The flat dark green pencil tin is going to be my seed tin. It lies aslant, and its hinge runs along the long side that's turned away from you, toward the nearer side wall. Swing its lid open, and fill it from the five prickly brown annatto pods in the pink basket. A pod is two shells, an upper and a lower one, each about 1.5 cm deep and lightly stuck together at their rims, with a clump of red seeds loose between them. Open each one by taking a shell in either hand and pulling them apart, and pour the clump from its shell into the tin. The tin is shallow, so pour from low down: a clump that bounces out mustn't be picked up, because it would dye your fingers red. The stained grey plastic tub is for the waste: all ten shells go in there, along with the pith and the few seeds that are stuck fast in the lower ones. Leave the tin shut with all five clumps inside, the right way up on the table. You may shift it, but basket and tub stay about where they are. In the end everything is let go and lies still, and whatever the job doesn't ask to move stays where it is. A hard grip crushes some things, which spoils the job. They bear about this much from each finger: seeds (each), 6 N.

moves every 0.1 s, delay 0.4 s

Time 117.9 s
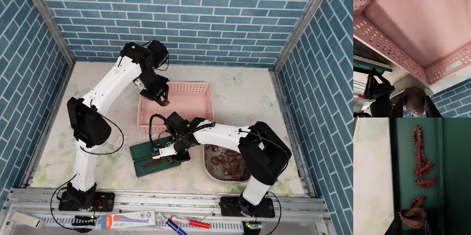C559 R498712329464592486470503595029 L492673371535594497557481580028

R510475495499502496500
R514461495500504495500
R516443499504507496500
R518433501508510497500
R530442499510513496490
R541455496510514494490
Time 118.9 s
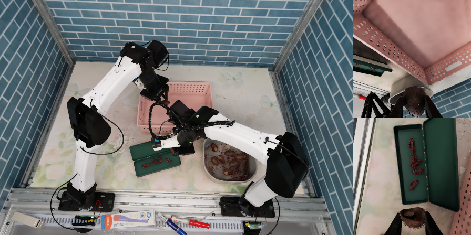C559 R502690329465594496477496597029 L492673371535594497557481580028

R567510499510518493490
R557518501511518495504
R542538502509514496500
R530549505509512498500
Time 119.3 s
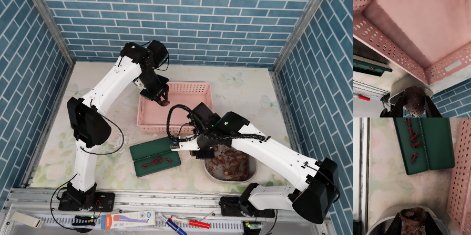C559 R521682326470595510490487599029 L492673371535594497557481580028

R521557506507508498490
R516557506506506499490
R512546507505505500504
R510535507504504501500
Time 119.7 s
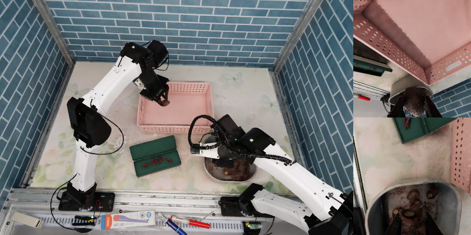C559 R539689323477595521504479598029 L492673371535594497557481580028

R506516508504502501520
R505505506503499501519
R506488508501499500512 L503501501504504500500
R509475510499500500500 L506501502507508500500
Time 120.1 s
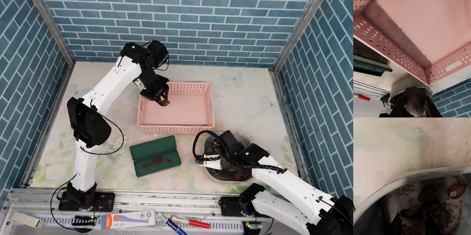C559 R545708321483596521508480598029 L492673371535594497557481580028

R510455524501509504500 L518504498515522501500
R511443535502517507500 L527506493522533502500
R517451546501531510500 L542506483529548504500
R520461553500540513500 L552501477536557503500
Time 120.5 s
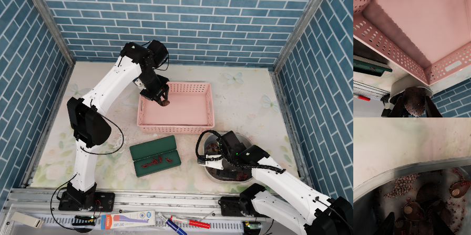C559 R548708323484596522509479597048 L492673371535594498558480579028

R527478559499550515500 L557498475540563502500
R530486565500556517500 L557500476542565502500
R532490571502560519500 L558500480543565502500
R532488575505562519500 L559501482544565503500
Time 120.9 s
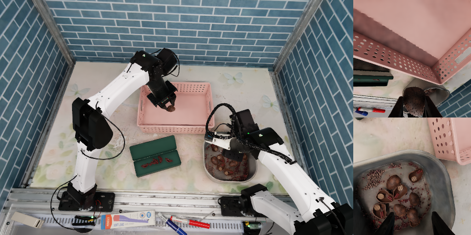C559 R553690337483594530532476592048 L500679367532595500580473553028

R531487574508558518500 L561500482546564502500
R530487571508554516500 L563499481547564502500
R526488556508542512500 L563504482548563502500
R521489544508531508500 L565507483549563501500
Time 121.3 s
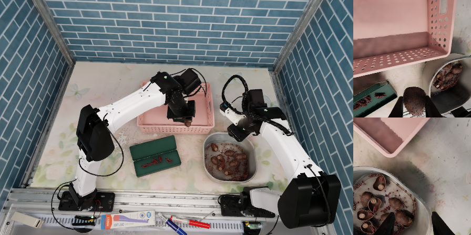C559 R564689356489594532578488562048 L517684354534594508593468483028

R514490526507520504500 L561520484545557501500
R509491517506512502500 L558532483542550502500
R507492511505508501500 L555542482533537502500
R507492510505506500500 L553544480525527501500
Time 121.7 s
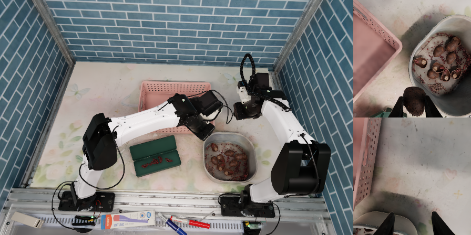C559 R572688374494592538598499519048 L534687345541589518560488421028

R507493510505505500500 L550536482517516498500
R507493509505504499500 L546527485512509496500
R506494508505503499500 L538509493509504494520
R503495506504502499500 L532496498507502493520
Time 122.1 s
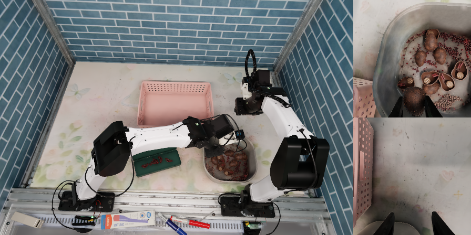C559 R573687377494592540600502509048 L549700336548585522514517403028

R502496504 L517483502506501494513
R501497502 L506477503505500495500
L489466502502500499500
L477451500500500502500
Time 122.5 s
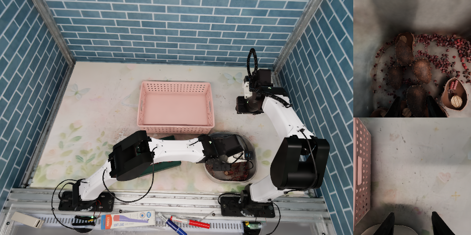C559 R575687379496591542600502506048 L558714329547586522501524403041

L467436499496500503500
L463426502492499502500
L457435506486497501500
L450451505481496502500
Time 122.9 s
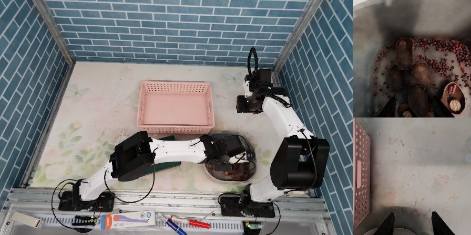C559 R575686380497590544600501505048 L558712329545586522501524403047

L437471503475495502500
L432482500471494500500
L427487499469492495500
L428488498468491490500
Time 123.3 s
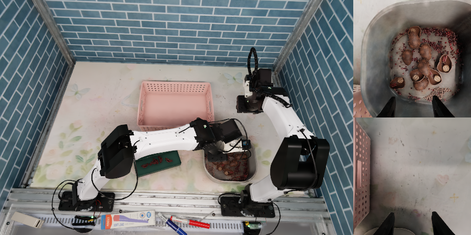C559 R575686380497590544600501505048 L546695332541590515502516401047

L429488498471490485484
L430488498474490482484
L430491497481494483492
L431492498488497484500
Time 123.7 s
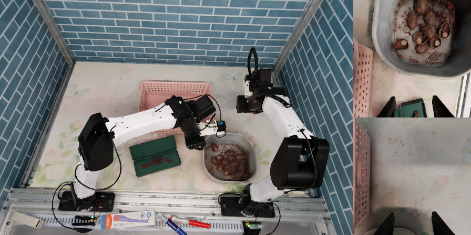C559 R575686380497590544600501505048 L523691337538592494514488402047

L436497500495501487500
L438503501500504490500
L450512501502505492500
L458520499502505494500
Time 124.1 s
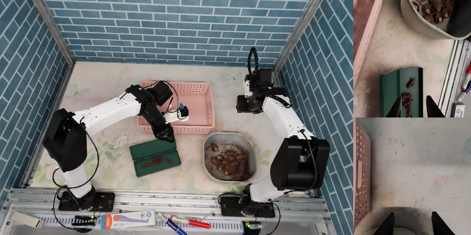C559 R575686380497590544600501505048 L496691341549584479529461413032

L474520493500505495500
L485517491499504496500
L496510491499504496500
L501506493499503496500
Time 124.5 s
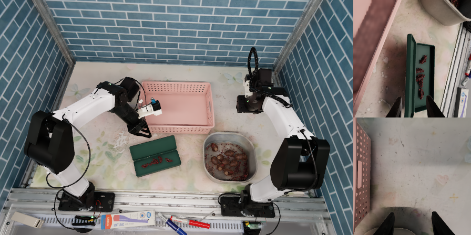C559 R575686380497590544600501505048 L475694345555580479531456416032

L503504494499503496500
L503503494499502496500
L503504494499502496500
L503504494498501496500
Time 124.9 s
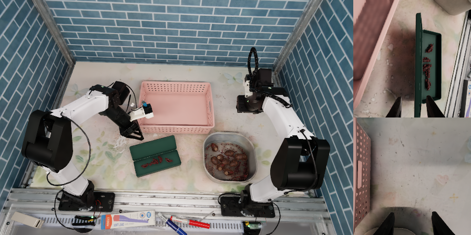C559 R575686380497590544600501505048 L468698345556580478530456415032

L502503495499501497500
L502501497
hold
hold
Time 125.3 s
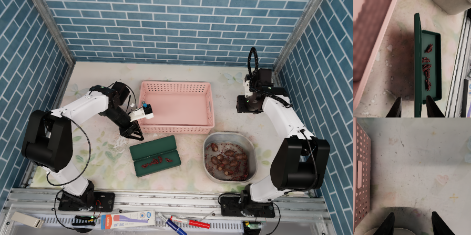C559 R575686380497590544600501505048 L469698344557579477528456415032

hold
hold
hold
L502504501501500500500
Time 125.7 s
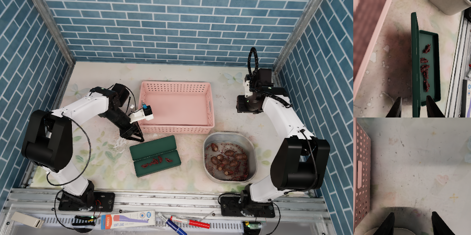C559 R575686380497590544600501505048 L469699344558578476527454415032

L503509502503499499500
L505520496
L508529491
L507527489501500500482
L508521490501500500482
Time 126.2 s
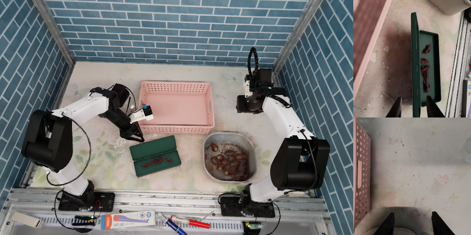C559 R575686379497590544600501505048 L469700344558578477526455415032

L506511497501500500490
L504505500
L503501505503499501492
L502502505504498502493
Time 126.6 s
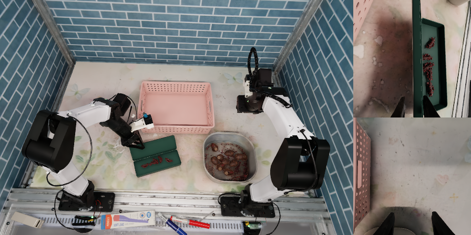C559 R575686379497590544600501505048 L469709339558578475527453416019

L501500507512498506500
L501499510520497510500
L500496509531497514500
L498494509537496516500
